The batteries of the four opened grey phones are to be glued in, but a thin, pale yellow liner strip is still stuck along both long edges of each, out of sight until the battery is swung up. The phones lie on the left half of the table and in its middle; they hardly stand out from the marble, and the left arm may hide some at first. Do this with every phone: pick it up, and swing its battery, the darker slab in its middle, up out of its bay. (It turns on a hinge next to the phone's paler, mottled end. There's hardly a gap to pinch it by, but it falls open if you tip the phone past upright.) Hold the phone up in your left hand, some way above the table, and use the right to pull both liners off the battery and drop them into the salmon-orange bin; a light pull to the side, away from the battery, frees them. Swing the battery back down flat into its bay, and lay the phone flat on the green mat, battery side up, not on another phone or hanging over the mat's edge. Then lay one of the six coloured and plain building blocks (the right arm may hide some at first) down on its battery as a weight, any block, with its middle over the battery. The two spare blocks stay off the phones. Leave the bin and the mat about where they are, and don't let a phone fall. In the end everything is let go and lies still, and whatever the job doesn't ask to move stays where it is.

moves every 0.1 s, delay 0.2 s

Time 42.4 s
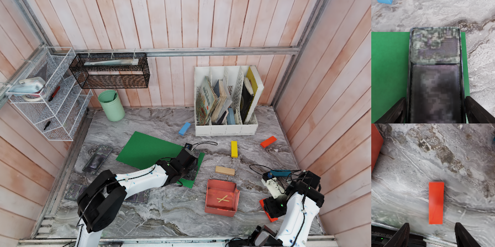C551 R580704312493597521594499533056 L497718359520582554593500464075

R496500503502498503500 L502503498
R496500502501498503500 L501501499
R497500501
R498500501
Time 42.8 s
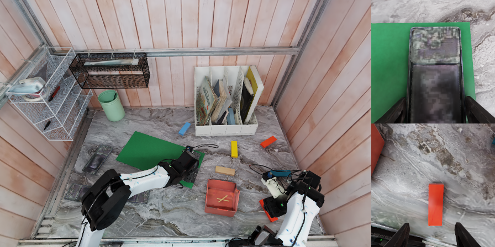C551 R580704312492597523594500535056 L497720358519583553593501464075

hold
hold
hold
hold
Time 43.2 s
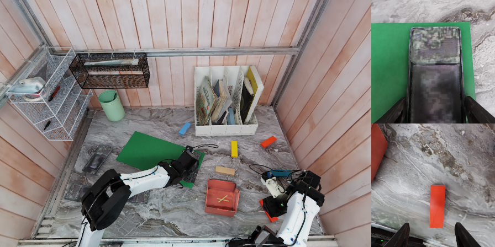C551 R579705313490597523593501536056 L497720358519583553593501464075

R501505499 L500501499500500500514
R502510499500501499500 L500501499500500500509
R504520499 L500501499500500500507
R506526499500502499500
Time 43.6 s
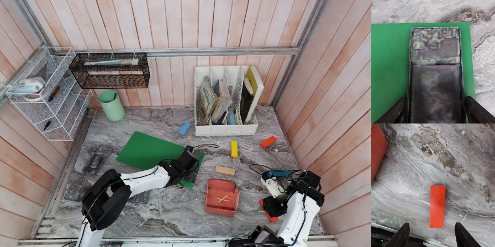C551 R579705312490597523593501536056 L497720359520582553593501464086

R508526500 L498501499
R508517503502502498500 L499501499
R508513504502501497500 L499501499
R507512504502501497500 L498501499
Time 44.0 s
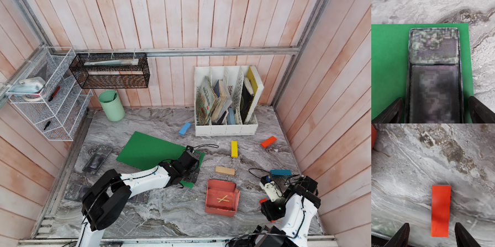C551 R580713311489597521594504533056 L497720359520582553593501464084

R505513503 L498501499
R504512502 L499501499
R504511502 L499501499
R504508501 L499501499
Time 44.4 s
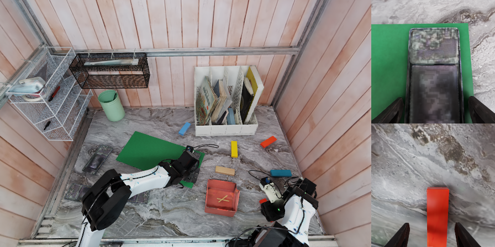C551 R581717312490597522594502533056 L497720359520582553593501464084

R503508501 L499501499
R503509501 L499501499
R502508500 L499501499
R502506500 L499501499
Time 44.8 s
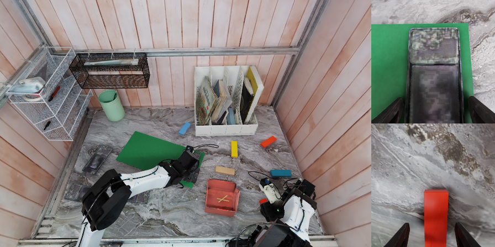C551 R581719312491597523594501533056 L497720359520582553593501464084

R503502500 L499501499
R502502500 L499501499
R501502499 L499501499
R501502499
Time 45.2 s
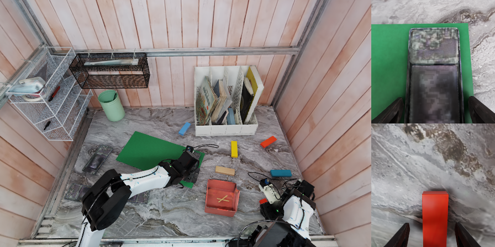C551 R581720312491597523594501533056 L497720359520582553593501464084

L498501499
hold
hold
hold
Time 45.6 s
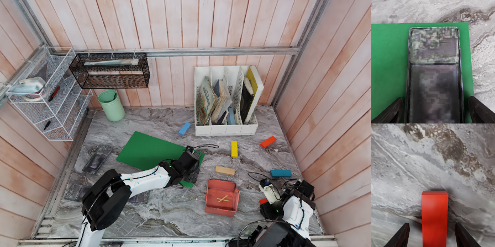C551 R581721312491597523594501533056 L497721358520583553593501464084

hold
R501503499
R501506500
R501505500
R501503500
hold
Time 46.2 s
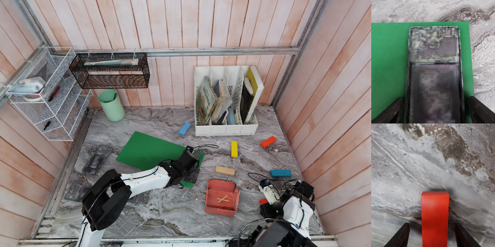C551 R581722312491597523595501533056 L497721358520583553593501464084

hold
R501500500500500500460
R501500500500500500460
R500500500500500500476
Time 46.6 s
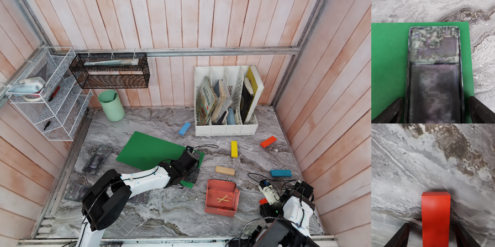C551 R581722312491597523595501533038 L497721358520582553593501464084

R500500500500500500487
R500500500500500500487
R500500500500500500487
R499491500 L500491500
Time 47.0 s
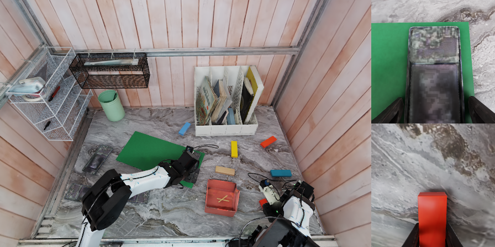C551 R582722312491597523595501532028 L497721358520582553593501464084

R499482501 L500482500
R498458502500502500490 L496463498499502500500
R499436504501503499490 L493443498500504500500
R497419504500504500490 L475443493501516498505
R490416498498505502490 L458450488502528496505
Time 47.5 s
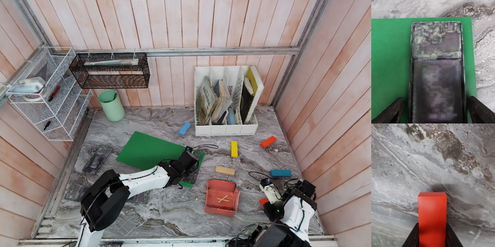C551 R582713313493597525595499532028 L494718356517585550593503464084

R474431499495508505490 L436470480502539497500
R461446502494511505490 L431485477502546497500
R442470512494516505490 L439489476503553496500
R435485521495523504490 L445486474504557494500
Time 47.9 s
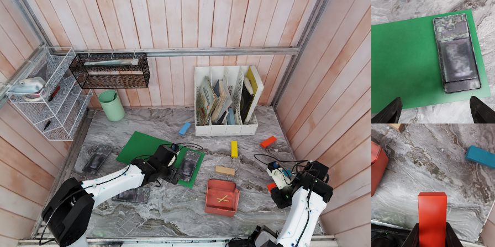C551 R578688318494596528595496532028 L471708350528586542582502443088

R432494530497529502490 L447484471505559493500
R437494539500536500490 L444487465504560493500
R439492550504539499490 L445495460503557493500
R437491556507539499490 L446500459502554492500
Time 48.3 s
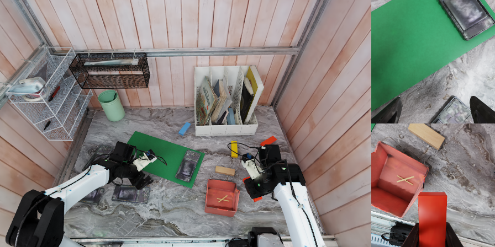C551 R553687323493598518596501528028 L446707345544586525550500414088

R436491557509538500490 L457502466502547491500
R433490556510535501490 L466505471502540491500
R435501553510533501490 L481501476502531491500
R437511550509530501490 L491496483503523492500
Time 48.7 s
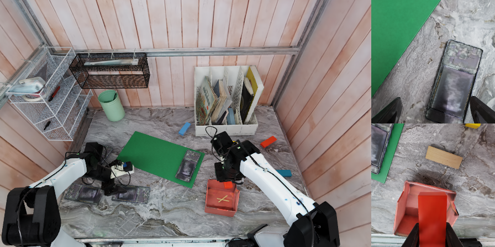C551 R531688338502599517600497502028 L425711336550586504513497401088

R442525544508527501490 L500492492503515492500
R446532542507524501490 L504491497502509493500
R454531537508521501490 L506492500500505493500
R460526533508517501490 L506492501500503493500
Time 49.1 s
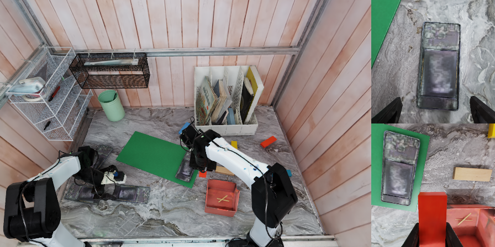C551 R511697350508598517598496480028 L422712332552585497495499400088

R471515526508514501490 L506492502499501493500
R479507521508510501490 L506492502499500493500
R488499516507507501490 L505493502499500494500
R493496512506505500490 L505495500499500496500
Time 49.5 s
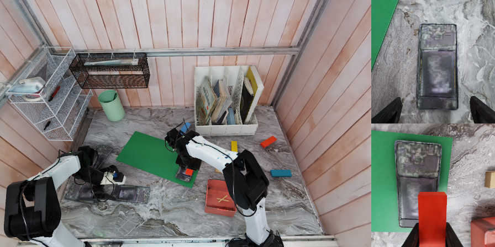C551 R501707356510598518595497468028 L422711332554584496492500400088

R495495510505504500490 L503497499
R496496509505503499490 L502499499
R497497508505502499490
R497497508505502499490
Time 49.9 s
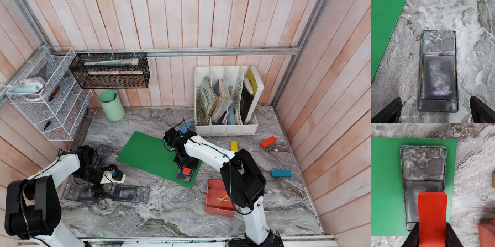C551 R500707357509598519594498465028 L423710332557582495492499400088

R497497507504501499490
R498497505503501499490
R499499503
hold
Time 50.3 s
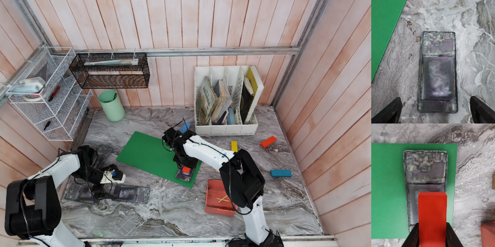C551 R499706359510597522593499464028 L423710332557582495492499400088

hold
hold
hold
R497507500 L504507499
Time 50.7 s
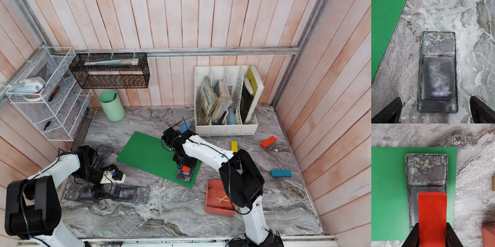C551 R499706360511597523593498463028 L423710332557582495492499400088

R495514501 L509514497500501500500
R494520502 L511520495500502500500
R495521501 L512523494
R496519500 L510521496
R498517499 L507517498
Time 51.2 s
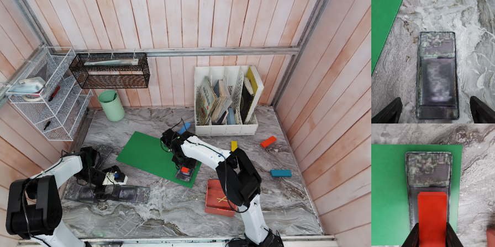C551 R497710361511597523593498463028 L426714331557582493490499401088

R500516498 L506514499
R501515497 L506512499501500500500
R502515496 L505512499
R503514496 L503512499
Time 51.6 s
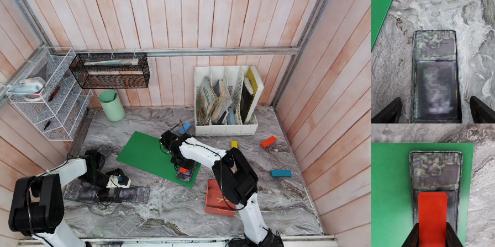C551 R496714361510597524593499463028 L428718330557582494489500401088

R504515495 L502513498
R504513495 L501512498
R504510495 L501509497
R504508496 L501505498
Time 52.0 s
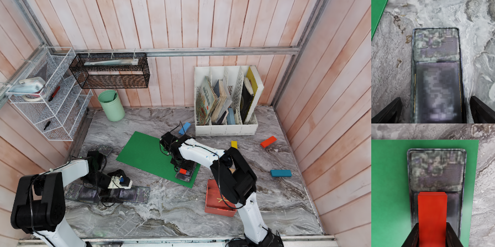C551 R496716361510597524593499463028 L428720330556582494489500401088

R504507496 L502504497
R504507495 L502504497
R505507495 L501503496
R504506495 L501503497
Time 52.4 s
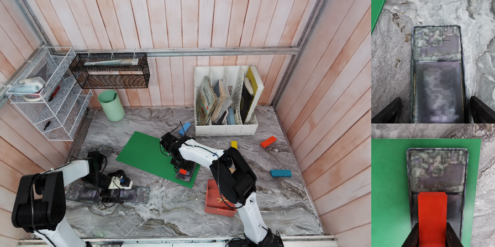C551 R496717362510597524593500463028 L428721331556582494489501401088

R503504497 L501501498
R501501499
hold
hold
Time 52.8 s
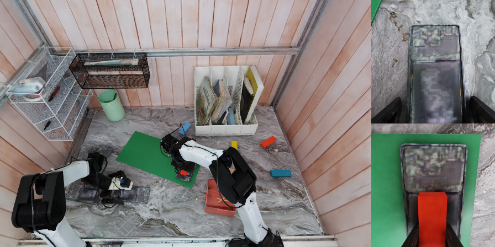C551 R497718361511597523593498463028 L428722330557582494489500401088

R500500500499500500522 L501500499499500500469
R500500500499500500522 L501500499499500500469
R500500499500500500517 L500501499499500500482
L500501500500500500483
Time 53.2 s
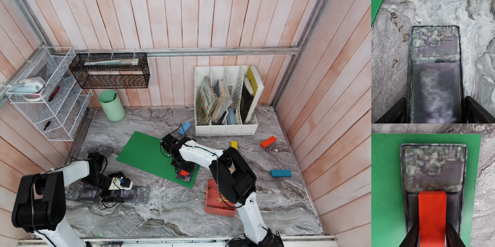C551 R497718361511597523593498463049 L428722330557582494490500401075

L500501500500500500483
hold
R500490500 L502492501
R500482500 L504483501
R500458500 L512466506504499501490
R498435502 L520448510508498501490
R505416501502504506500 L533444521523495503490
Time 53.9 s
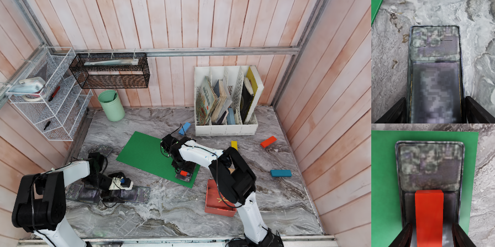C551 R497717360513597521593496463049 L430721329557582492489498401075

R515406497503508508500 L541450529535492504490
R533407490503515514517 L548462533543489505490
R544412488502521518517 L547469540546486505490
R551421487502525521510 L546466553551484504490
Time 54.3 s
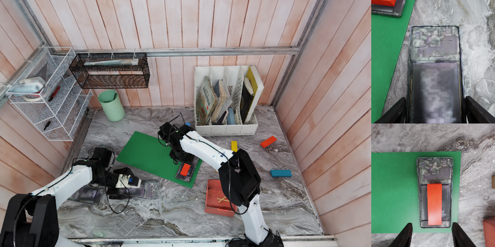C551 R497693361507597525591504459056 L444708330554584511488521403075

R550428486502525523500 L546457564556482503490
R540440485501522521500 L547448569560481501490
R532450486500519519500 L548439570563480499490
R518465487499514514500 L547435569564480497490
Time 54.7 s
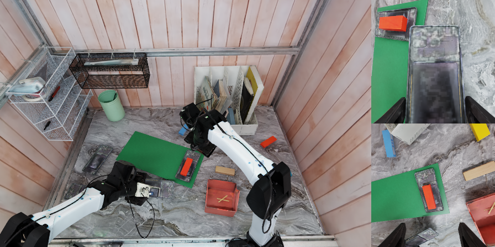C551 R515670359495596529574523437066 L460709334545578544486555417075

R509474489499510512500 L546432566564480495490
R498486488497506507500 L545425562565480494490
R491495488496503504500 L546418558567481493490
R487501489495502501500 L541414554564482492490
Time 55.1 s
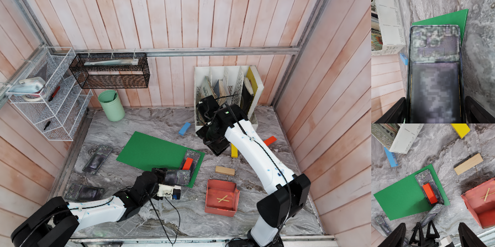C551 R520664356491596527563526427066 L478707345539552576484585450075

R485508490494501499500 L536411548561483490490
R486516495493501498500 L523411538552484487490
R491521500494501498500 L510413528542485485490
R495519503496501498500 L497420516531488484490
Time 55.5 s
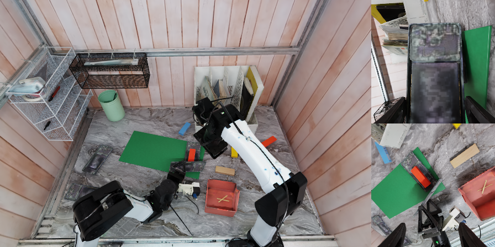C551 R517667353493598520563520425066 L495704357535516592478597491075

R497517502497500499500 L492432510523490484490
R497510502 L491447506517492486490
R497505502 L492456505513493487490
R497501502 L493460505511494488490
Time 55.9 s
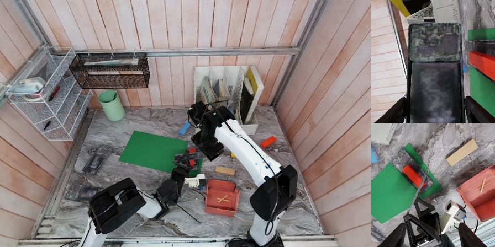C551 R516673353496599515563514423066 L496694360530498595482598508075

R497501502 L494460504511495488490
R498501501 L495463503510496488490
R498501501 L495469501508497489490
R498501501 L496477500506499492490
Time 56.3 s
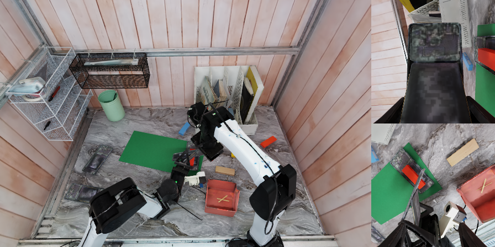C551 R516673354496599516563515424066 L496690362527493596485598511075

L497482500504500494490
L498487500503500496490
L499491500502500497490
L500492499
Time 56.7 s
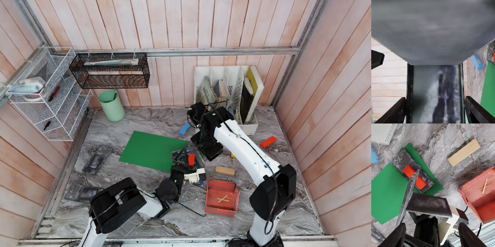C551 R515673354495599516563516424066 L495686362524488596490598515075

L500494500
L500496500
L500497500
hold
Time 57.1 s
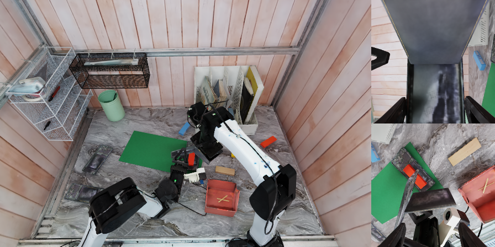C551 R515673354495599516563516424066 L494684362524486596491598516075

hold
hold
hold
hold
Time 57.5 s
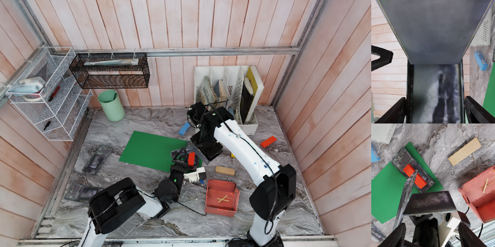C551 R515673354495599516563516424066 L494684362524486596492598517075

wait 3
R498503500500498501500
R495506501500496503500
R495508502501496503500
R495507503502496503500
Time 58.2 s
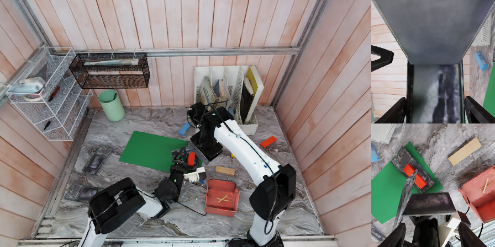C551 R515674354494599515563515424066 L494684362524486596492598517075

R495504504502497503500
R496501504503497503500
R497498504503498502500
R499497502502498502500
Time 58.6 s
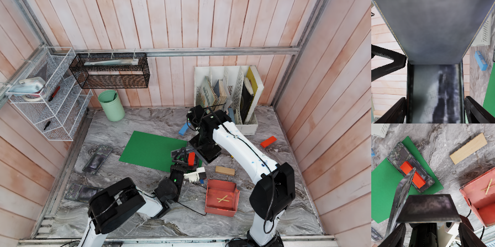C551 R514678354492599514565516426066 L494684362524486596492598517075

R499495502
R500495501
R500496501
R500496500
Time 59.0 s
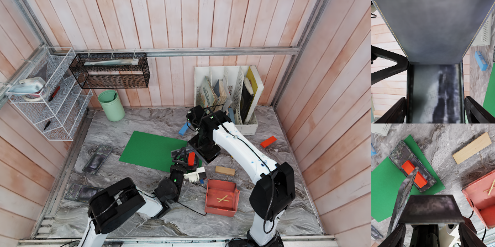C551 R513678354491599514566516426066 L494684362524486596492598517075

R501496500
R501496500
R501496499
R501496499
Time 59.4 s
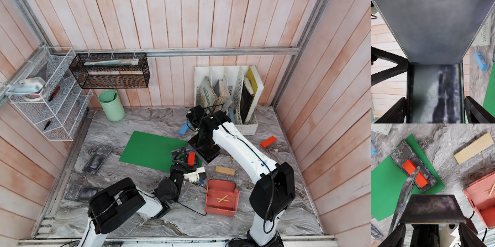C551 R513678355491598515566517427066 L494684362524486596492598516075

R501497500
hold
hold
hold
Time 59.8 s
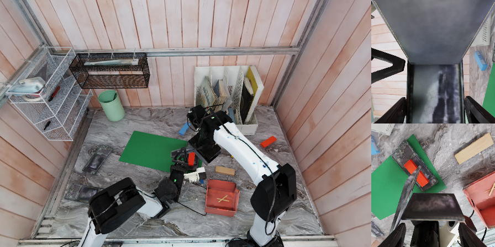C551 R513677355490598516566518427066 L494684362524486596492598516075

hold
R500502500
R501503501
R501505501
R501505502
R501505502
R500505502
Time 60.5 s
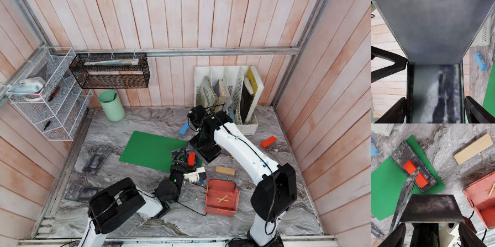C551 R513678355491598515566518427066 L494684362524486596492598516075

R500503502
R500502501
hold
hold
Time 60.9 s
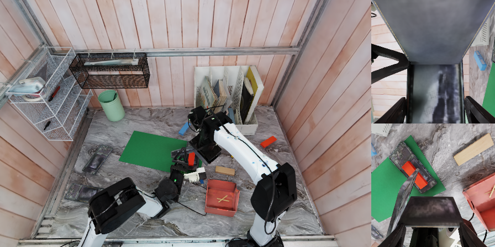C551 R514679355491598515566518427066 L495684362524486596491598516075

hold
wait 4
R499500501500500500477
R499500501500500500477
R500500501500500500486
